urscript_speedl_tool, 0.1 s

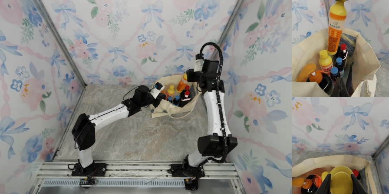R 276 478 587, -11 43 90, 99 3 11, 30. L 114 594 498, 83 24 51, 52 2 -85, 0. Camera 889, 1 78 63, 100 -1 0

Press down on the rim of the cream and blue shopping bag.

speedl(in_tool([-0.025, 0.001, 0.023, -0.03, -0.08, 0.04]), a=5) # right
rq_move(255) # right
speedl(in_tool([0.000, 0.000, 0.000, 0.01, 0.02, 0.03]), a=5) # left
rq_move(255) # left
